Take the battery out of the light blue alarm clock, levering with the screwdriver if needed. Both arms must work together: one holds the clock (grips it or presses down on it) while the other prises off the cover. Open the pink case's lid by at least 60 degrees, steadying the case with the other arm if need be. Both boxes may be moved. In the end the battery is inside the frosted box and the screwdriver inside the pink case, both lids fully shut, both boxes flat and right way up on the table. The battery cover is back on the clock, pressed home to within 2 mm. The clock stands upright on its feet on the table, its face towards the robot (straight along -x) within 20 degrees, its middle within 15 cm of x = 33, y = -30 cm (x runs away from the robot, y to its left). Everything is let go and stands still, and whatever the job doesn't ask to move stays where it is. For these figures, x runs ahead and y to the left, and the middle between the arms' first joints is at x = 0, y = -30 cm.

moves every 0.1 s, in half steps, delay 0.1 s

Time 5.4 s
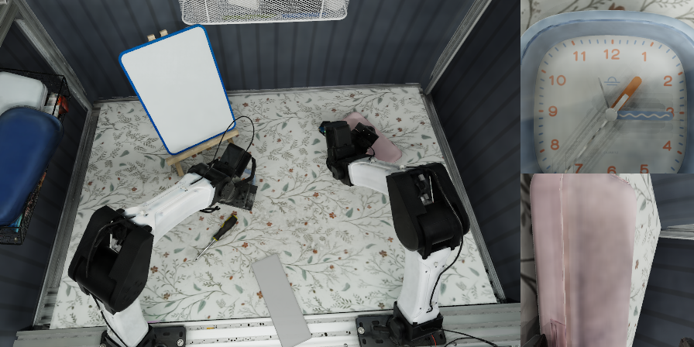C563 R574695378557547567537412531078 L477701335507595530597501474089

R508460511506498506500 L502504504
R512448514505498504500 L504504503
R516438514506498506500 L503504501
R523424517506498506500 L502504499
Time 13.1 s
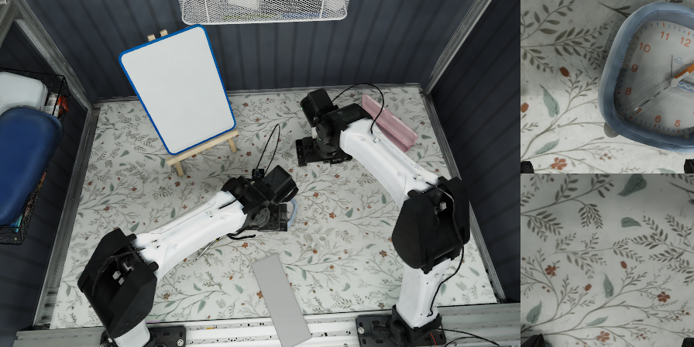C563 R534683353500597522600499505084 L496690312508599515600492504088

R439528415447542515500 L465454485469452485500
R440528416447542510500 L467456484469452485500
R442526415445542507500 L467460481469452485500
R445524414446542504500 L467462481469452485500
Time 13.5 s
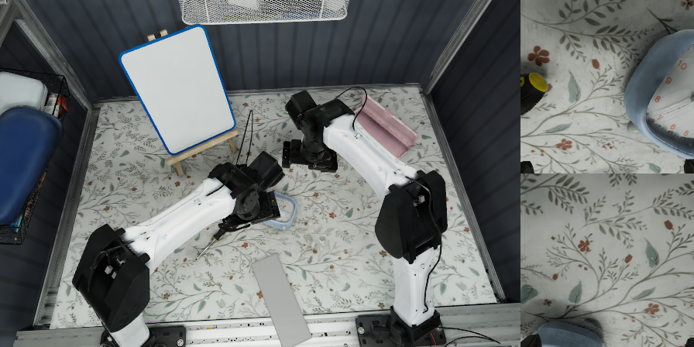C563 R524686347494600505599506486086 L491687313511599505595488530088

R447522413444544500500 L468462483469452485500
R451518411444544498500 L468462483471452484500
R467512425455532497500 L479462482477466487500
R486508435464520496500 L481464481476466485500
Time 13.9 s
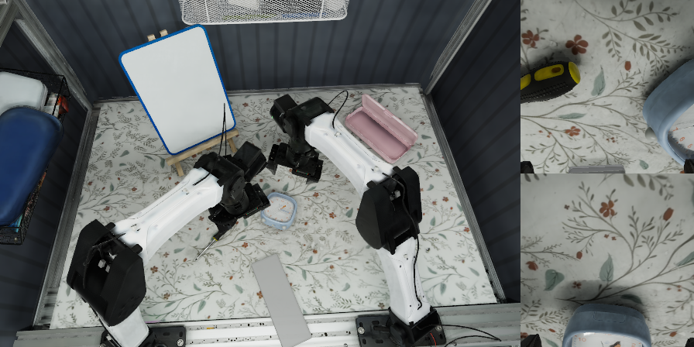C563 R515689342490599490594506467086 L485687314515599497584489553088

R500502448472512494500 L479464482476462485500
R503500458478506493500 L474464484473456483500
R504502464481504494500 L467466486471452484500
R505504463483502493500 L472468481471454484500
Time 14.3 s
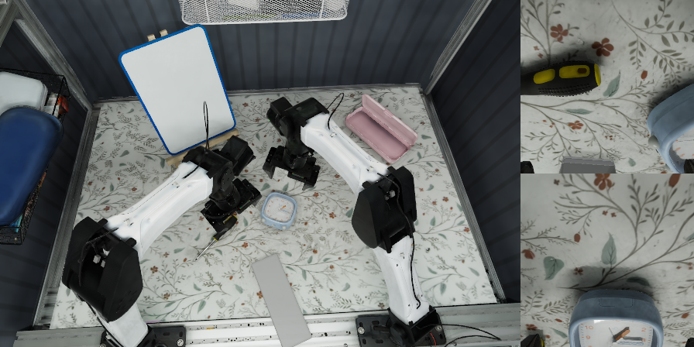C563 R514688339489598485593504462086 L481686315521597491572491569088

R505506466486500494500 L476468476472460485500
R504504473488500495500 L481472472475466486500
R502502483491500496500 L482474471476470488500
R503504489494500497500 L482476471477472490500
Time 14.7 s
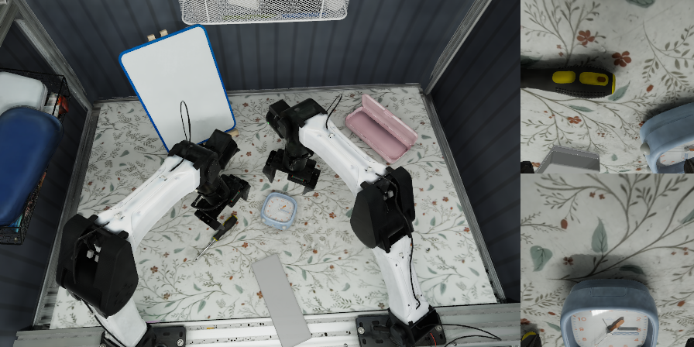C563 R515689336492598479592500462086 L478686316527595487557495582088

L482474474477472490500
L483476473478474489500
R499496503 L487476471482482491500
R500496504 L493474470486490491500
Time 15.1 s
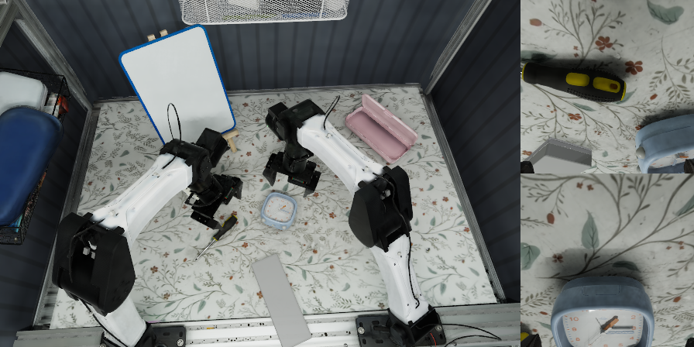C563 R515690335493597477592498461086 L476686316531594485546499589088

R500496504 L498472471489496492500
R499496503 L499472473492498493500
R499496503 L498472474492498493500
R500496504 L498472474493498495500
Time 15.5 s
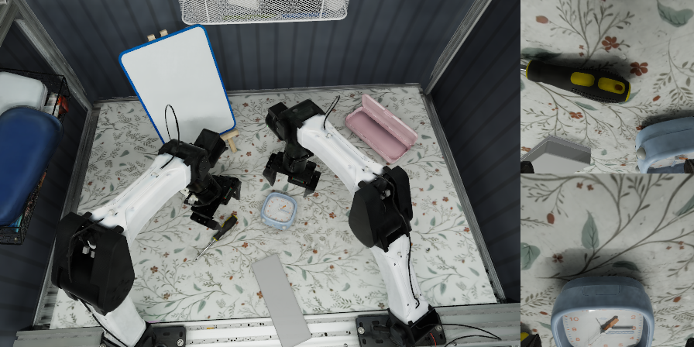C563 R515690335493597477592498461086 L476686316532593484545500589088

R499496503 L497476477493498495500
R499496503 L496486484494498497500
R499496503 L496496488
R499496503 L499502494
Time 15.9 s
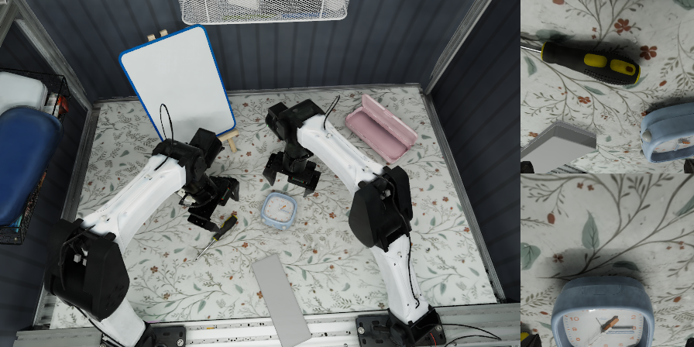C563 R515690335493597478592498461086 L475682313535592482544501590088

R499496503
hold
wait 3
R494522501499498503500
R489542501495496503500
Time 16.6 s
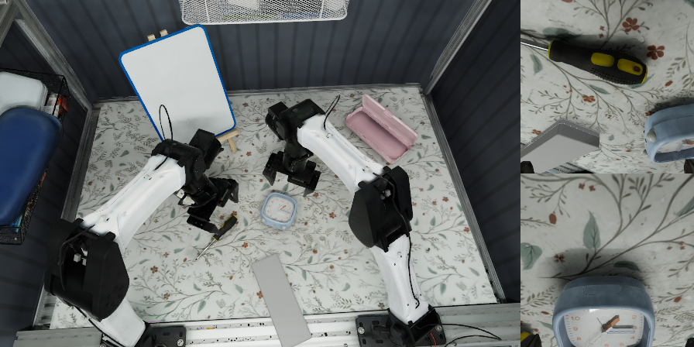C563 R515689335492597478592499461086 L475682313535592481544502590088

R486556499493496504500
R488554495490496503500
R492562489489496501500
R493560486489496501500
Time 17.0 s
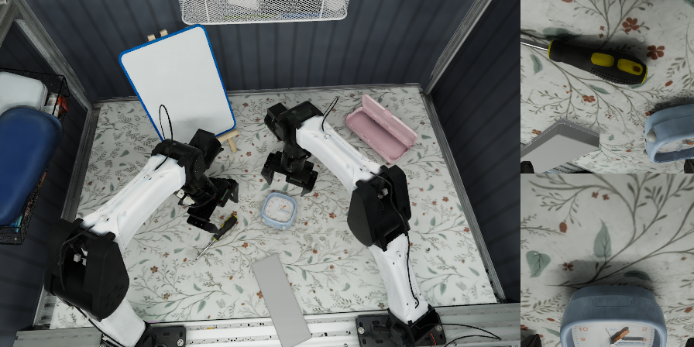C563 R513693336490597478592501462086 L475682313535592481544502590088

R493558483491496500500
R493554486491496500500
R493550486493496499500
R495544487493496499500
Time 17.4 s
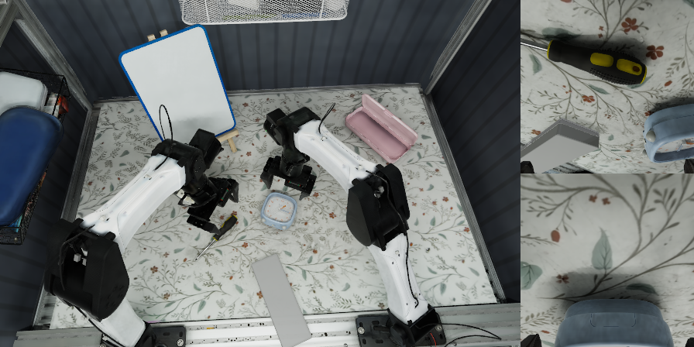C563 R513697336490597477593501462086 L475682313535592481544502590088

R495542482493498499500
R496542480493498499500
R495542478493498499500
R495534482493498499500
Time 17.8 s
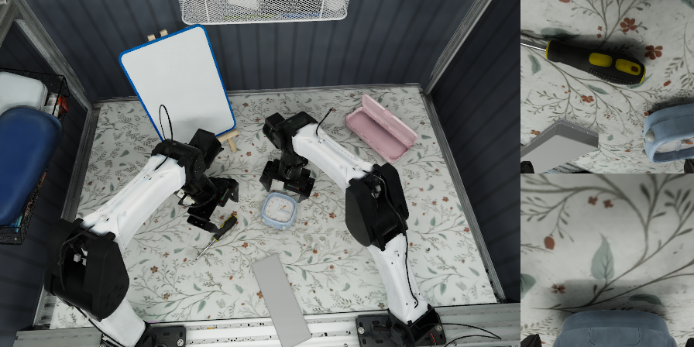C563 R512701334491597476593500463086 L475682313535592481544501590088

R495524487
R497520490
R499520489
R499520489
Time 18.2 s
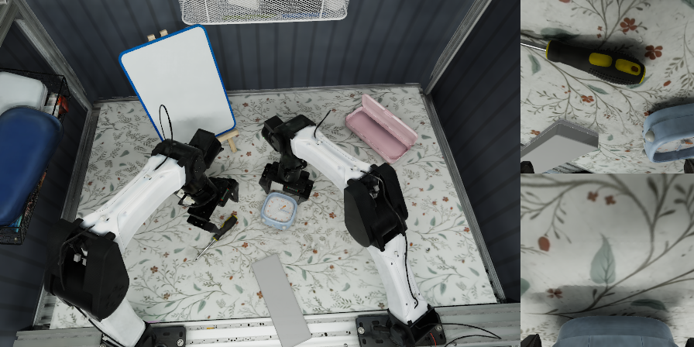C563 R512701334490597476593500463086 L475682313535592481544501590088

R499520489
R499520489
R500518491495500498484
R501514493496500500484
R500508496497500499489
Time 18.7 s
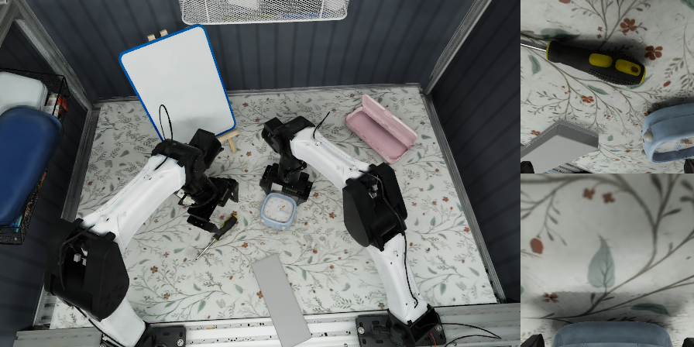C563 R512703333490596475593500463082 L475683313535592482544501590088

R500508496497500499489
R500508496497500499489
R500508496
R500508496
R500508496
R500508496
R500508496
R500508496
R500508496
R500508496
R500508496
R500508496
R500482496502496499490
R501456493505494502490
R500440491514488504490
R498426488523480508490
R498416488536472513490
R497406499548468518490
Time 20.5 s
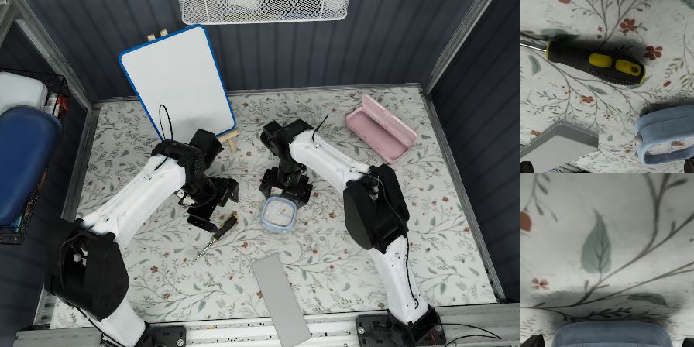C563 R512702328492596475595501470082 L475683313535592482544501590088

R493402513558466524490
R490406523561464526490
R489416526563464525490
R486422525562464524490
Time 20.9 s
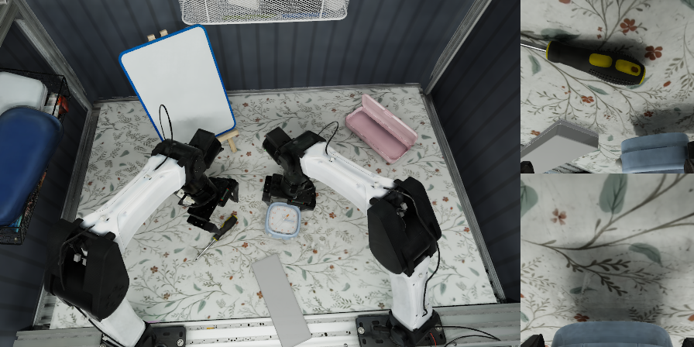C563 R512694324485599492598514488082 L475683313535592482544501590088

R486424525563464525490
R483422527564464527490
R482420530567464528490
R478418532567464528490
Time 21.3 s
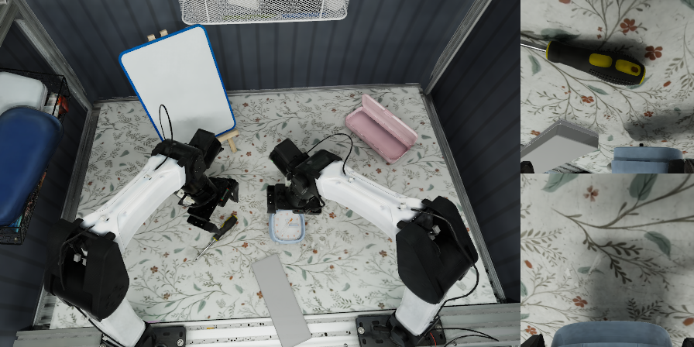C563 R513692321477597506597523508082 L475683313535592482544501590088

R476418531567464528490
R474418532568466530490
R474418532568466530490
R474418532569466532490
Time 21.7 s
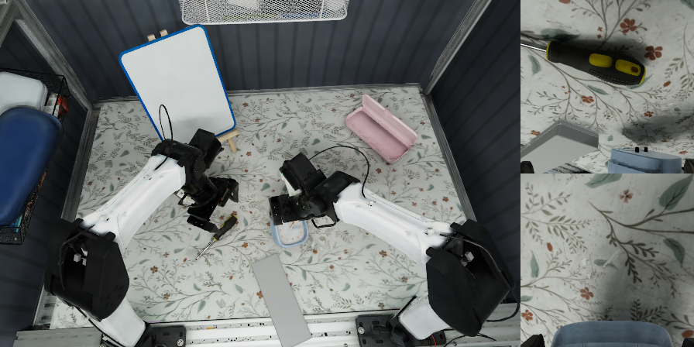C563 R513691318466592520591527530082 L475683313535592482544501590088

R470416534570466533490
R468414533570464533490
R465414532571464535490
R466416529571464535490
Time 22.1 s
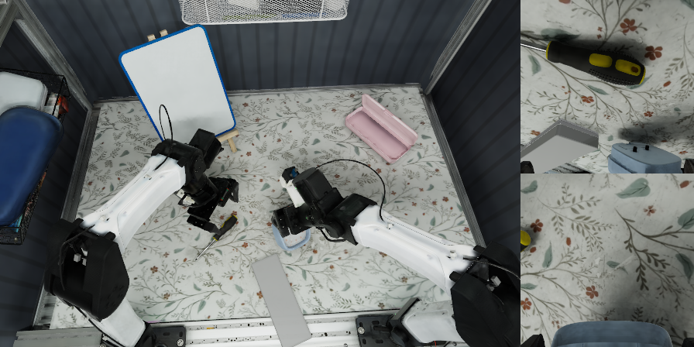C563 R513689317453582531581527551082 L475683313535592482544501590088

R469422528570464533490
R473426526569464532490
R475430525569464532490
R480434522567466532490
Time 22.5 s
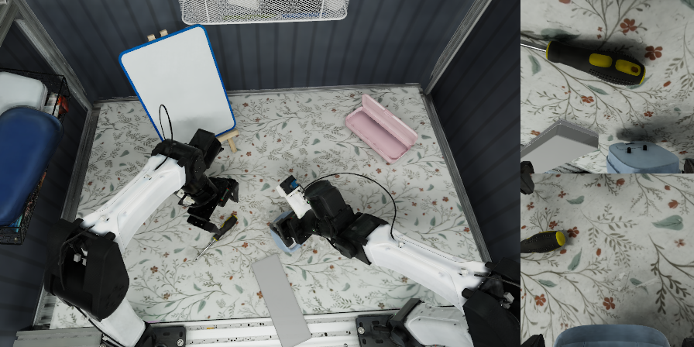C563 R509688314436568537566523571081 L475683313535592482544501590088

R484440522566468531490
R488444520564470527490
R492452520557476522490
R493462522551482519490
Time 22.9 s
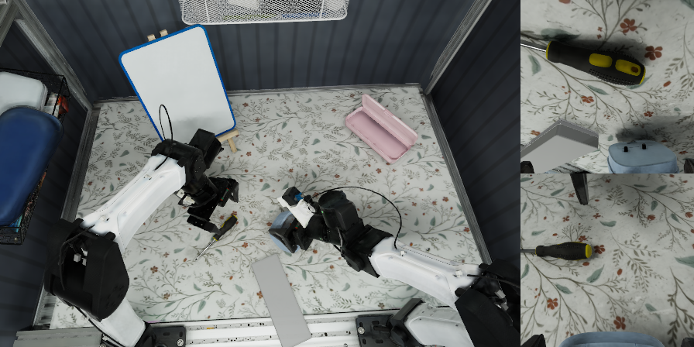C563 R508686313422551537550514586081 L475683313535592482544501590088

R496470522541490514490
R501476522532496510490
R500468525525500509500
R494452531525500514500
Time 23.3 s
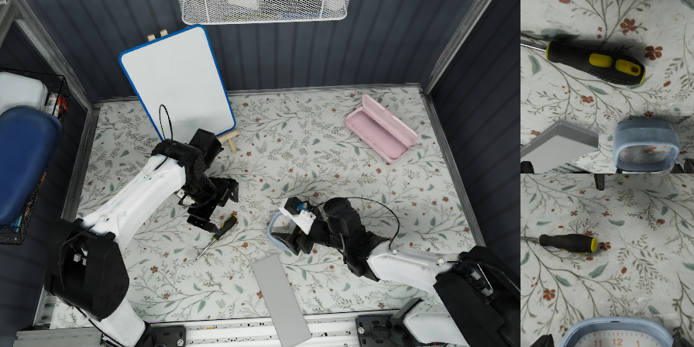C563 R508691312420548536545508589070 L475683313535592482544501590088

R492454531525502514500
R500500500500500500500
R500500500500500500500
R500490504
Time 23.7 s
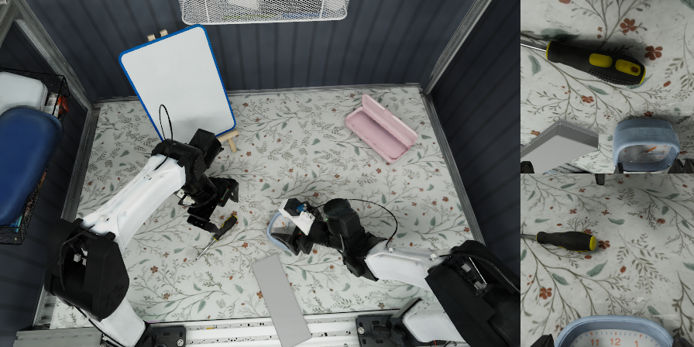C563 R509693311420549535545509589070 L475683313535592482544501590088

R498478513507502505500
R496474514507502505500
R496474514507502505500
R496456514507502505500 L490496485
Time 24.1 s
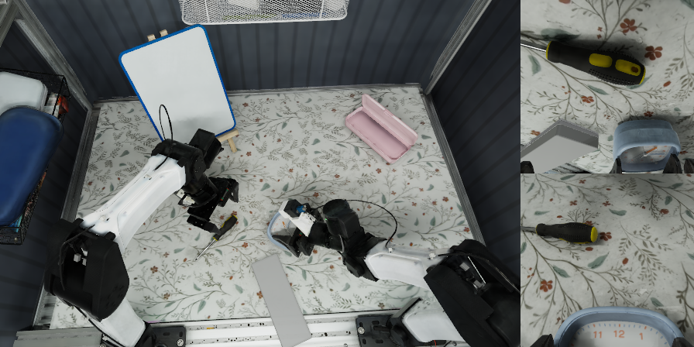C563 R509694311420549535545509589070 L475683313535592482544501590088

R496436514506502503500 L481490469
R494426514504502495500 L473486453
R490418519502500490500 L469474451
R487430523497502477500 L468468452
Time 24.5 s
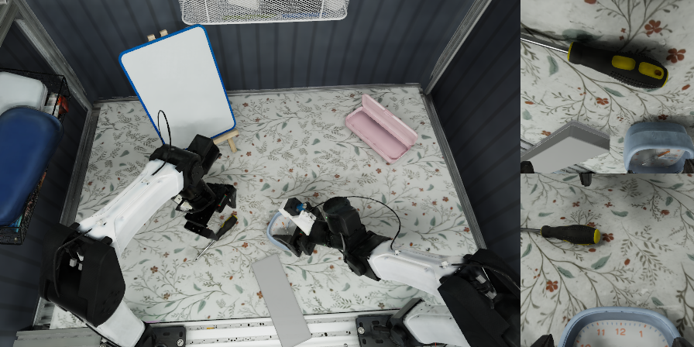C563 R508688311421552533544510589070 L473682307534592480544503590088

R491450518491502466500 L465472451
R498470513486502456506 L465476446
R505480509485502449506 L464478444
R513492507488504461500 L473484458
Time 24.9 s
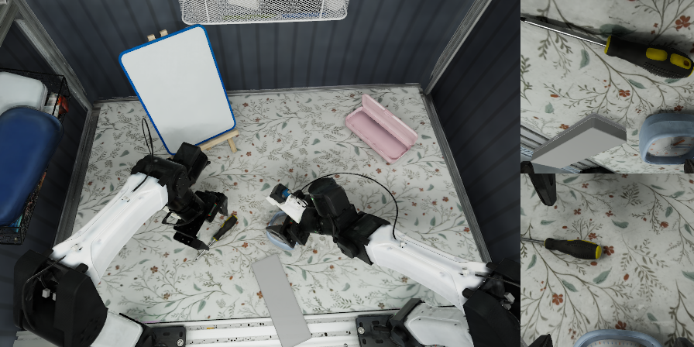C563 R504682314431566528544509589075 L469679301535592482543501590088

R515500503487504457500 L482488474
R515500503485504454500 L490494485
R502490512485502449505 L492498489
R501482515487502450505 L492498489
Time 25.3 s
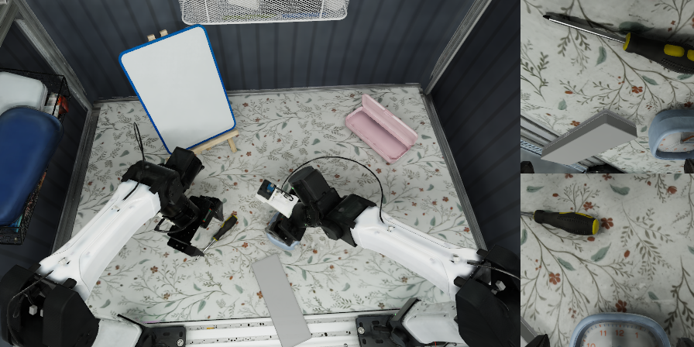C563 R504684314447583519546508588078 L467678299535592482543501590088

R510488511485502447505 L490498489
R516496505483502446500 L493496490
R518498504482502444500 L495494496
R520498503482502444500 L498496496
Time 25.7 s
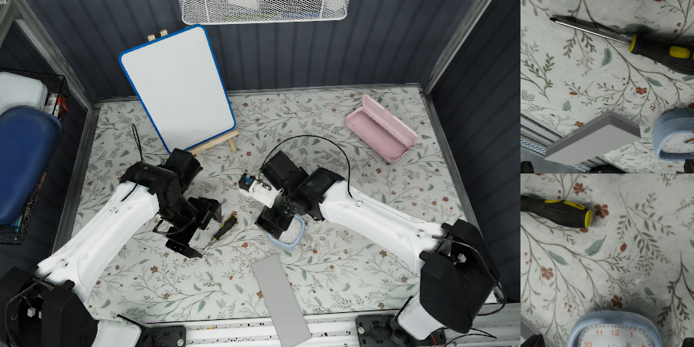C563 R501685316469595510547506588082 L466677298535592482544501590088

R521498500483502446505
R522496499482502449505
R525494496487504457500
R526492498487504459500
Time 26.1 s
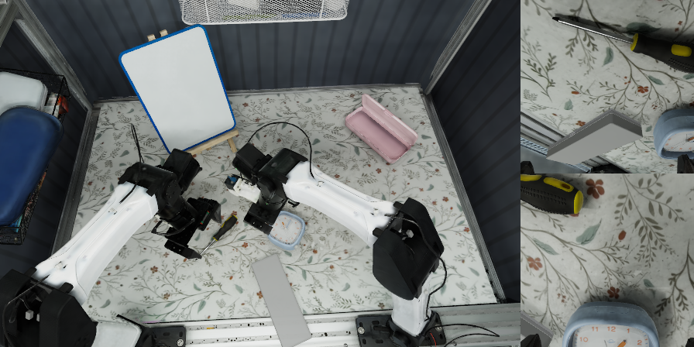C563 R499688318492600500546504589086 L466677297535592481544501590088

R525490496488504461500
R518490500488502461500
R521488498491502471500
R526484493496502480500
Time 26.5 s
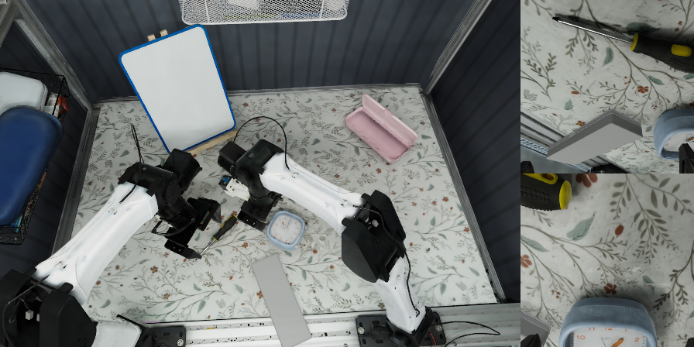C563 R499690318507600493546503588086 L466677297535592481544501590088

R528476492500504487500
R520474499503502492500
R514474504504502495500
R510474506
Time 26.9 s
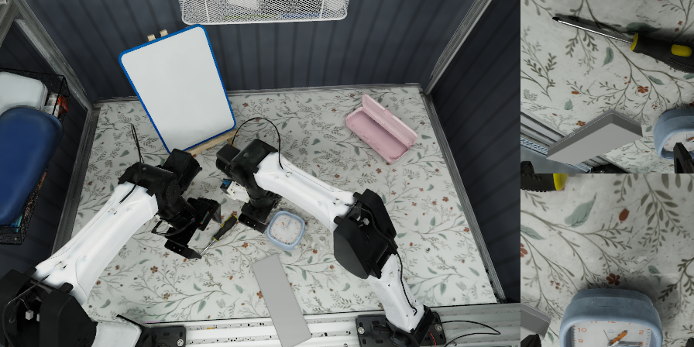C563 R501690316512599491547503588086 L466677297535592481544501590088

R506476506
R505482504
R504488503
R501490502
